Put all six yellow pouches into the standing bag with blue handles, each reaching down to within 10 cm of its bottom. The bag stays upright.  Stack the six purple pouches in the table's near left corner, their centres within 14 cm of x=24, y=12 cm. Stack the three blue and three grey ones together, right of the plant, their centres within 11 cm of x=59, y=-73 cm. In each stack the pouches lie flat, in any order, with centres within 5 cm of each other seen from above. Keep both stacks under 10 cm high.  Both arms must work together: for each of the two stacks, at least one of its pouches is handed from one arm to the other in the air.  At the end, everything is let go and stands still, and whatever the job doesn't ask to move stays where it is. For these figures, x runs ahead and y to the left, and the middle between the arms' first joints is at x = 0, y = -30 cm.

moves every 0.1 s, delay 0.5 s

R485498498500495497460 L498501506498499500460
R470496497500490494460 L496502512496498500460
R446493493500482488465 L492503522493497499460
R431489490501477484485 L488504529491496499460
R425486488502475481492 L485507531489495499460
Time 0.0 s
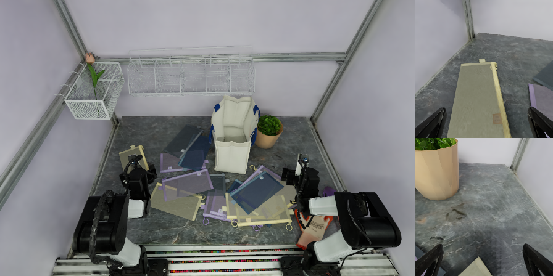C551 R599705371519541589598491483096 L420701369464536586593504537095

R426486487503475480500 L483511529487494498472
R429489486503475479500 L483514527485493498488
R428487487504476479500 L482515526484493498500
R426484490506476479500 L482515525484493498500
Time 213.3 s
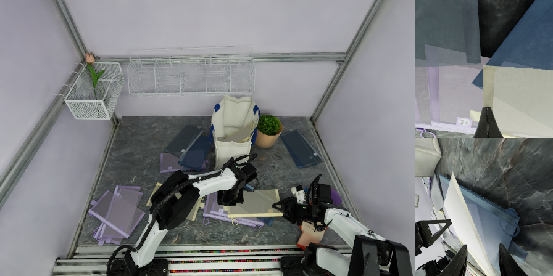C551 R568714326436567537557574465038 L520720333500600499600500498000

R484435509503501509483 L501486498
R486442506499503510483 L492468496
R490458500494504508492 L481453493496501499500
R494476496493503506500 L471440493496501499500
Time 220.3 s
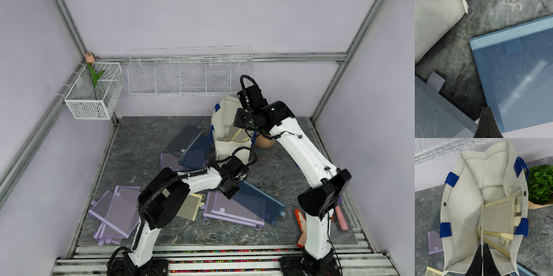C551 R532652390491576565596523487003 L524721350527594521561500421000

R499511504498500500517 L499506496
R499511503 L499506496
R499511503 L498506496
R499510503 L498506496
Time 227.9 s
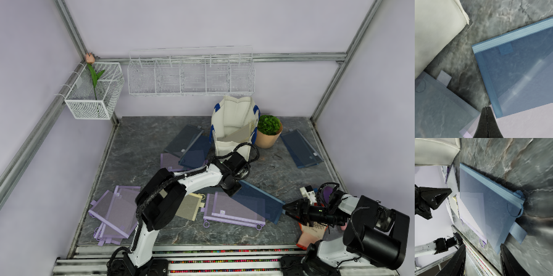C551 R576710323422553533548585478042 L524714350526594520561500421000

L508516493497502503500
L507518494497502503500
L508512496498502502500
L508500501
L508493503
L507493503
L506494502
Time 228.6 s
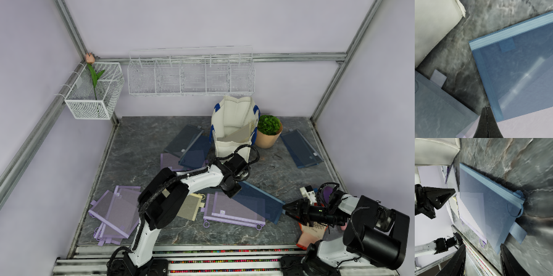C551 R576710323422553533549585478042 L524719348524596518560500420000

L506495502
L506495502
L505497501
L503499500
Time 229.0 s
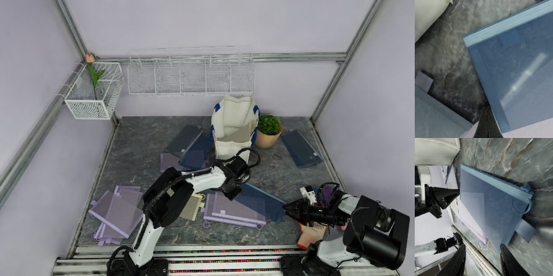C551 R576710323422553533549585478042 L525722348522596516560500420000

L501504499499500501500
L501508499
L501509498
L500508497
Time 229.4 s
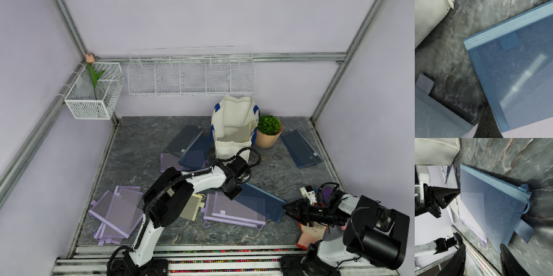C551 R576710323422553533549585478042 L526721348523596516560500420000

L500505497
L499505497
L498506497
L497506497
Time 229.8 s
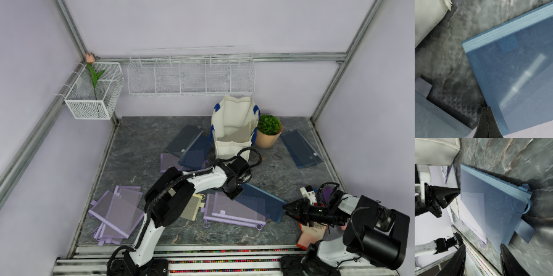C551 R576710323422553533549585478042 L526722348523596516559499420000

L497505497
L497504497
L497504497
L497504497
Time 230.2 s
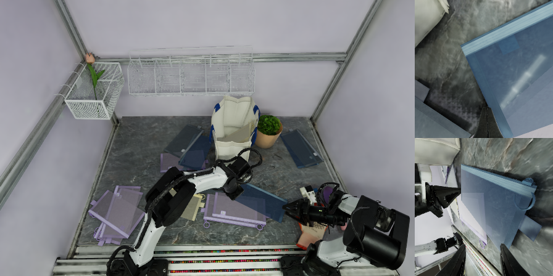C551 R576710323422553533549585478042 L527723348523596516559499419000

R504503503498496497500 L497504497
R508505507497493494500 L497504497
R512507510497490491500 L497504497
R512507508497489489500 L497504497
R511508506496488489500 L497504497
R511508504495487489500 L497504497
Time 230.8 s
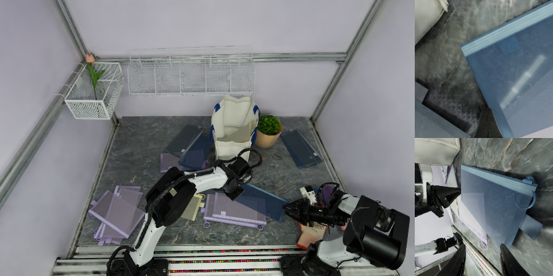C551 R576710323422553533549585478042 L527723348523596516559499420000

R509520503496490492500 L497504497
R506532500497494496500 L497503497
R501526497498497498500 L497504497
R499514499501498498500 L497504497
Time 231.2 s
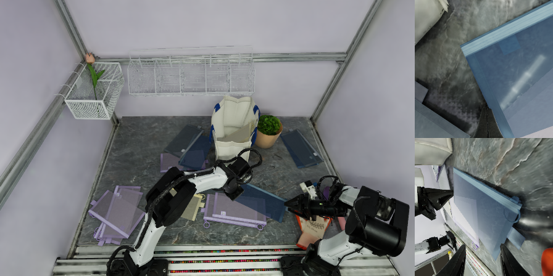C551 R580712328425560526557580480042 L527723348523596516559499420000

R496503501503498498500 L497504497
R494503501503498497500 L497503497
R487503503502498497500 L497504497
R481503503 L497504497
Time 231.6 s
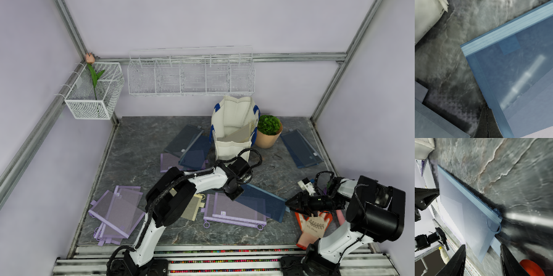C551 R583718330427566517563575481042 L527723348523596516559499420000

R478503504 L497504497
R478503505 L497504497
R487503504500502498495 L497503497
R494503503500503499495 L497504497
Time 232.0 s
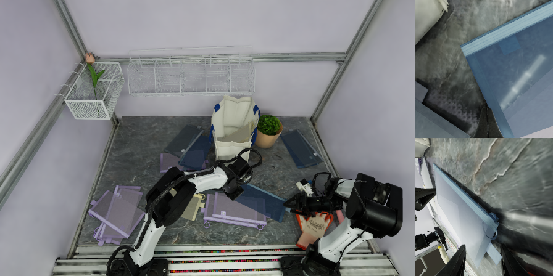C551 R581719330426566516563575483042 L527723348523596516559499420000

R500502501500503499500 L497504497
L497504497
L497504497
L497504497
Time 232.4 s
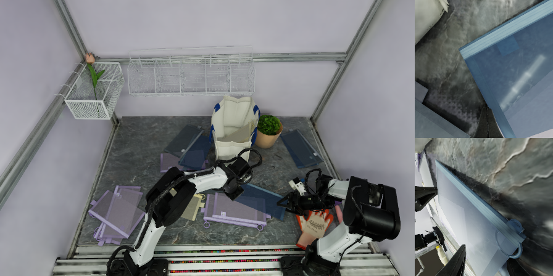C551 R574719331427566515565575485041 L527723348523596516560499420000

R496486501501500501484 L497503497
R492470502501500503484 L497504497
R486447503502500507478 L499497498
R480431504502499511484 L501491500
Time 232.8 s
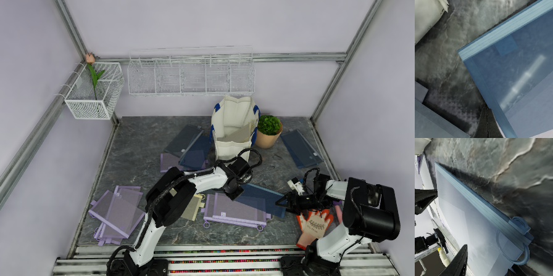C551 R574719332427566516564575483037 L527723348523596516560499420000

R479435502501498511482 L495478498
R482450497498498508489 L490464497
R491472493494499504495 L484453498
R498486493494500500500 L478443500
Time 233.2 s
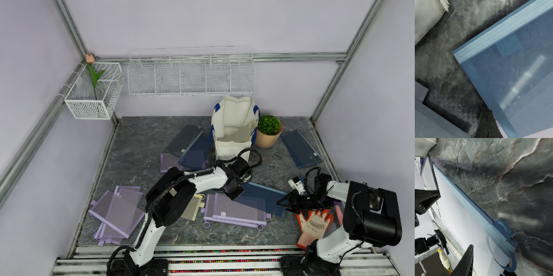C551 R573715332427566518564575483022 L527723348523596517560500420000

R498479489496500501500 L479447500498498494540
R497469485 L478458500495495490540
R504466477500511503498 L479472495490493488527
R511470470500522506499 L481480491487492487500
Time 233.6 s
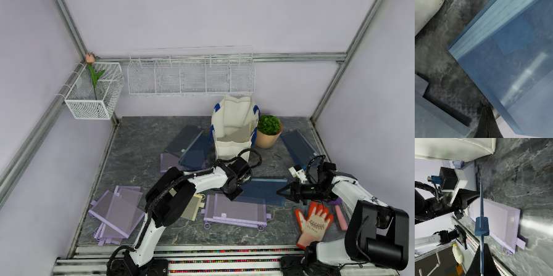C551 R567695335420556521555583490003 L525722347520597515560500420000

R518478473500532508499 L486480491487491484500
R518483481499534511499 L490478492487490482500
R523483499502534511499 L493477494488489481500
R529483511504535510499 L497477496489489480500
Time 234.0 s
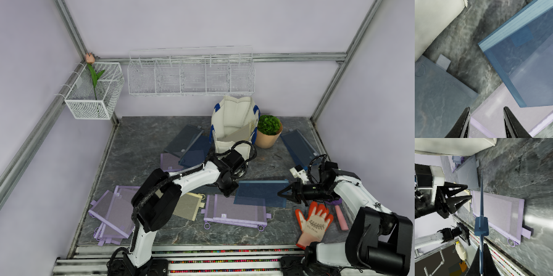C551 R567691332420557520555582486002 L519711346524596512562494422039

R539484526505535507499 L499479497489489480500
R548486539507535504499 L499480498489489480500
R558490554508533501499 L500480500489489480500
R567495564509534498499 L500480500490489480500
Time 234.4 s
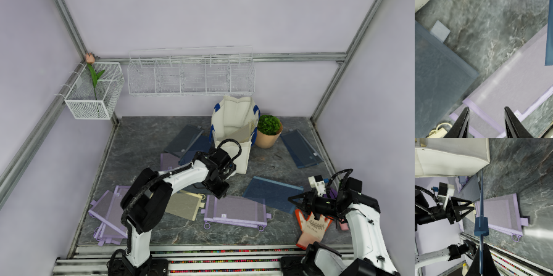C551 R574685324431555548548584474002 L512712342533594499568476431040

R571494573511533497499 L500479501490489480500
R572491579514532495499 L500479502490489480500
R567489584516529496499 L500479504490488479500
R564487586518527496499 L499480504491488479500
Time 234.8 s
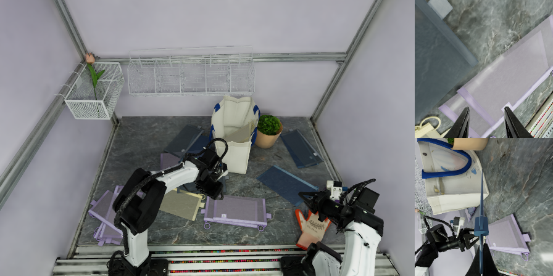C551 R585682330451549572533587463002 L509713338546588490571457444040

R552486590518523498499 L498480503491488480500
R544483595519520499499 L497480504491488480500
R529483592519516500499 L497479506493489480500
R519489583517514501499 L497480506493490481500
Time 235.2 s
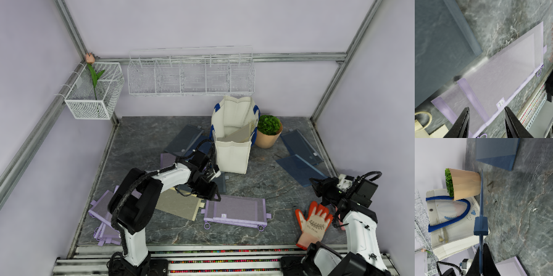C551 R603688349474549583518587454002 L507714336559579484570440461040

R511492563514511501499 L499480507496492483500
R508493550511510500499 L500479507498494485500
R509487532510508499499 L502480508501496489500
R509483521509506498499 L502480509502498491500
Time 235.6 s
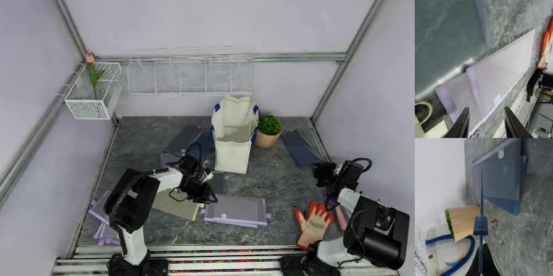C551 R615697373489547587506588453002 L504716334571568482565427480040

R509483514508504497499 L503480510504499493500
R508484512507502497499 L502481509504499494500
R506486511506501497499 L501482509504499495500
R506486511506501497499 L501483509504499495500
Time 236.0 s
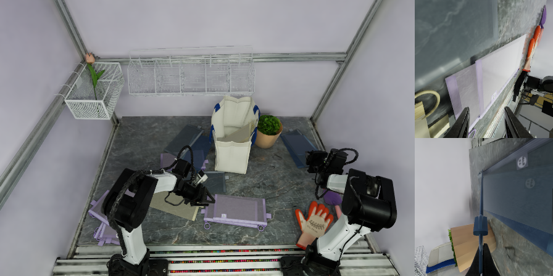C551 R615702390494542590499590457002 L502716333579559483558419493040

R505489509505501497499 L501485508504499496500
R503494505503501498499 L501489506503500497500
R501498502 L501493504
L501497503
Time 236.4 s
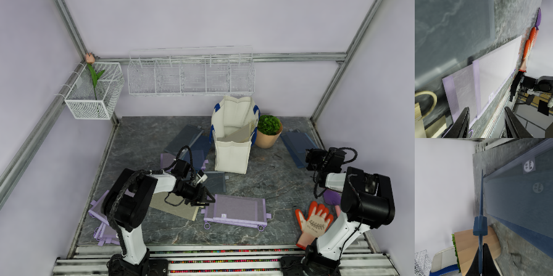C551 R616700392497540592497591460002 L502715333581556483556417494040

L501498502
hold
hold
hold
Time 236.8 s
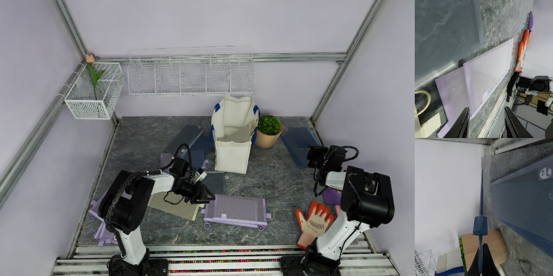C551 R618697395499536593499593464002 L502712335583554485553416492040

R501512504 L500500498
R503524507 L499499497500499501500
R503524506 L500498495500498500500
R502517502 L500498493500497500500
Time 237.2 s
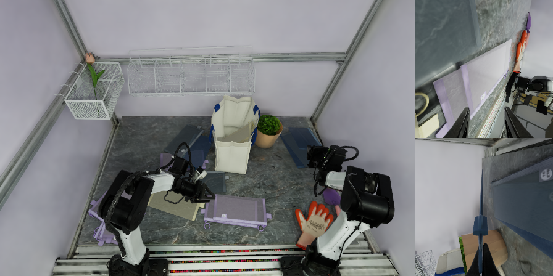C551 R618697395500536593499593464002 L503711335583553486552415492040

R501501501501499499540 L500502490499496501500
R501501500500499500540 L500505490498495502500
R501510498492500500527 L500507491499495502500
R501520497486500500500 L500508493499496502500
R500531494478500500500 L499509495500496502500
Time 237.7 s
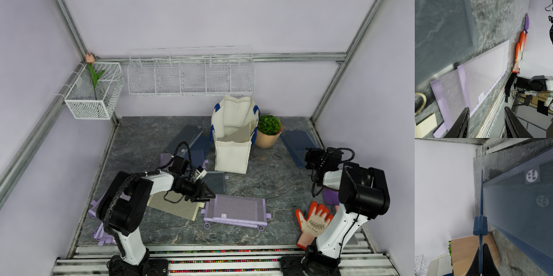C551 R618704396499538593499593462002 L503709335584553487552415491040

R498539491474499500500 L499509496500497502500
R497536478474499500500 L499508497500498502500
R498531465475499500500 L500507498
R498524455477500501500 L500506498
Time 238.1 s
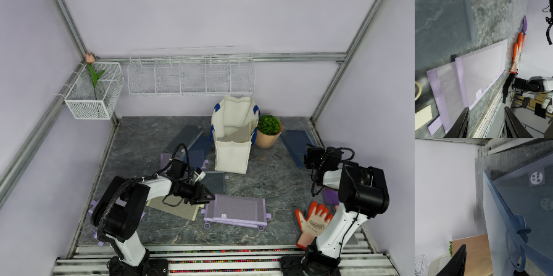C551 R619704397499538593499593462041 L502708333585552489552415494040

R499512452480500500500 L500507498
R499485455486500500500 L500507498
R501467459490500500500 L500506497
R479475456487493494460 L500505498
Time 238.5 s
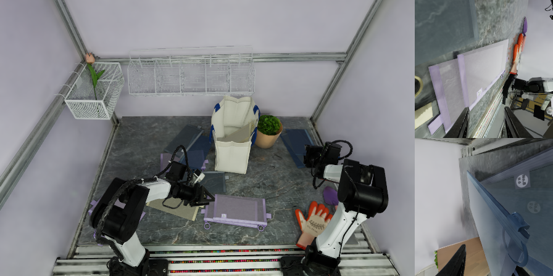C551 R619710397499553585500585447042 L502709332585552491551414495040

R455491452482486489460 L499503499
R438510446477480485480
R431522440474476483500
R441523435474477481500
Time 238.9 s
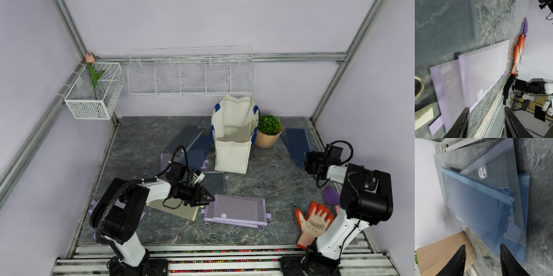C551 R618710388498566576500576434042 L502710332585552491552415495040

R449519434475477480500
R454516432477477479500
R458516431477477478500
R463517428477476478500
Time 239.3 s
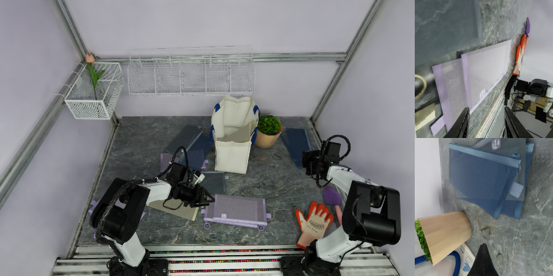C551 R604702379496572569518569430000 L502711332584553492553415495040

R468517427478476478500
R474519426479476477500
R477519425480476477500
R485521430481479478500
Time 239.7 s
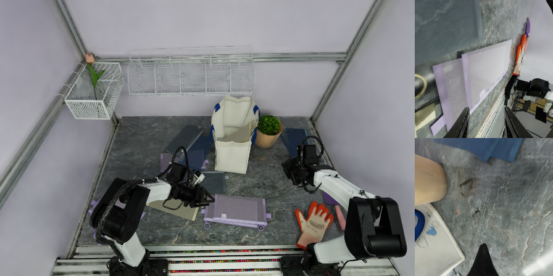C551 R583704365493584554549550429000 L502711332584553492553415495040

R492521436483481479500
R502519448485486482500
R508519456487490484500
R515516468490496487500
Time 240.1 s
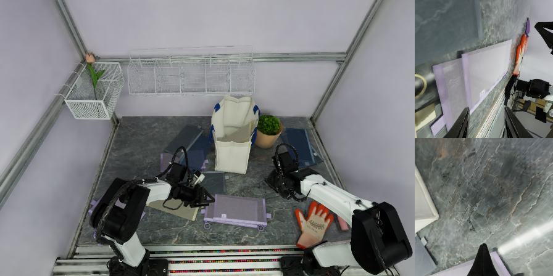C551 R566707348496592538577528442000 L502711332584553492553415495040

R518511476492499489500
R519508482494502491500
R518507484494502493500
R517506485494502493500
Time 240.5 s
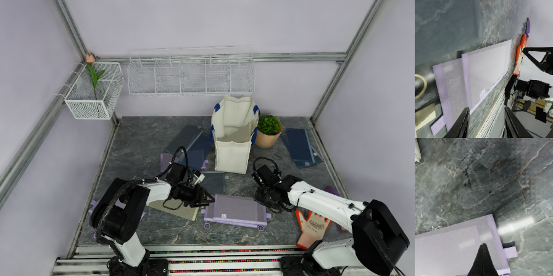C551 R556711333501596528591510460000 L502711332584553492553415495040

R516507485494502493500
R515506486495502494500
R511504490496501496500
R506502494498501498500
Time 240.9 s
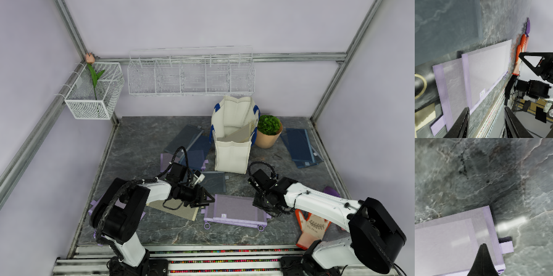C551 R556713330505597526593505463000 L502711332584553492553415495040

R502499499
hold
hold
hold
